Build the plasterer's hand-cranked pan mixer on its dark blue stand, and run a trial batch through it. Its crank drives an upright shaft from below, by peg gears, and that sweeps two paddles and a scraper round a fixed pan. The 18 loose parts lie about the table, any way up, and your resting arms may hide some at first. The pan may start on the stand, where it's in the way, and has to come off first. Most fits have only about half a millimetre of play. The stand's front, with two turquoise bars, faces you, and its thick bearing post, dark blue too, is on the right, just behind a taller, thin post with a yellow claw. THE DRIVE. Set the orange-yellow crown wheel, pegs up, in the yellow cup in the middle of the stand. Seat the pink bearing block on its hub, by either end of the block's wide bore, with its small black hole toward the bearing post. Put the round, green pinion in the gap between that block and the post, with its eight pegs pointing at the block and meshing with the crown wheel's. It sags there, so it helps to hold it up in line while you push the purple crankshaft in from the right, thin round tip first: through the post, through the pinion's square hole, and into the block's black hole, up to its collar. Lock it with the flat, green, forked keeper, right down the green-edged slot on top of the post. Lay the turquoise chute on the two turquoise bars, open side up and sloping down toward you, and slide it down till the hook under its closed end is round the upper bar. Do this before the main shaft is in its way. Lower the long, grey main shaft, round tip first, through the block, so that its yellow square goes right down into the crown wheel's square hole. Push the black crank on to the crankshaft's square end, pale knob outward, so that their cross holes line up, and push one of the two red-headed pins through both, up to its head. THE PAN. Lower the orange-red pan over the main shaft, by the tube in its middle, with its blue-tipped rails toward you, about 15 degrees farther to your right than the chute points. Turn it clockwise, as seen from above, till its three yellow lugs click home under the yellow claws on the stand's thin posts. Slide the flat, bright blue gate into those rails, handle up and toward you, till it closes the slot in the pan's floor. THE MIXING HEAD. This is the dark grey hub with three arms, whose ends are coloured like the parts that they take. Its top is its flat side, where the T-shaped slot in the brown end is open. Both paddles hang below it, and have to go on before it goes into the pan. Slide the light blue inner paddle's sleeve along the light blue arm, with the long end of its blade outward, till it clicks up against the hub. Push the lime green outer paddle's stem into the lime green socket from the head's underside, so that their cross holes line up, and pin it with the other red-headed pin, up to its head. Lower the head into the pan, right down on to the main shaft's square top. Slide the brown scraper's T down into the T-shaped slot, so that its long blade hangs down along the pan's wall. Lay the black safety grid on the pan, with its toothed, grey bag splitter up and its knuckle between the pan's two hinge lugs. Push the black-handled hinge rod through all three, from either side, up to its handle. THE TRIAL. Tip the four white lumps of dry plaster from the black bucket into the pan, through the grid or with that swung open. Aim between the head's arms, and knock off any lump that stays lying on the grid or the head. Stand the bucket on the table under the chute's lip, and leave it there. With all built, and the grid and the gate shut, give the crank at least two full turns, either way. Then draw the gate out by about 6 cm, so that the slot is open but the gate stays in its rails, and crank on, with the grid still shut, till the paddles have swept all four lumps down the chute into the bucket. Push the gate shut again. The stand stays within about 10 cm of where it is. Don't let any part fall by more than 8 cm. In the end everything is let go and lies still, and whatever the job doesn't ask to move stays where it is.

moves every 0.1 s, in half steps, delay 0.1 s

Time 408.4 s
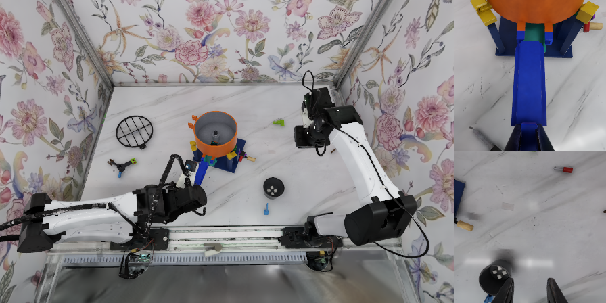C560 R568678362500595531600499502031 L474696333522571567595500468013

L514498512
L518498512
L500500500500500500490
L500500500
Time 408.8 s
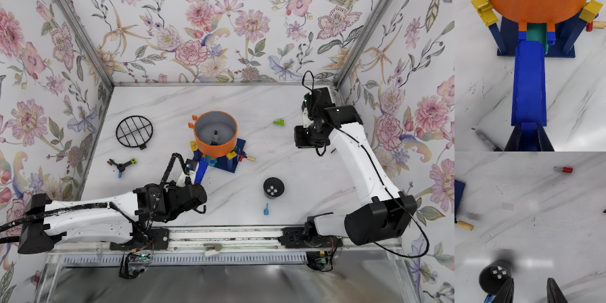C560 R568678362500595531600499502031 L474697334521572566595502468013

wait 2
L502498498
L505496495502502498490
L507496493
L509496491499502496490
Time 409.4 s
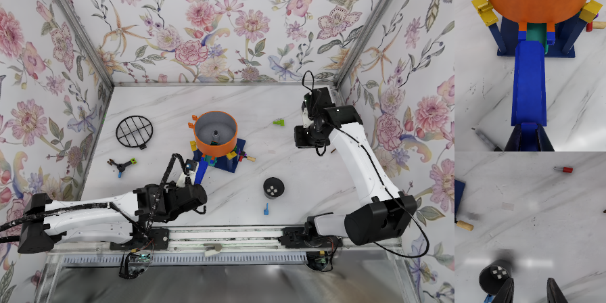C560 R568678362500595531600499502031 L474697333521571567595502468013

L509496493
L507496493
L505496495
L506494497
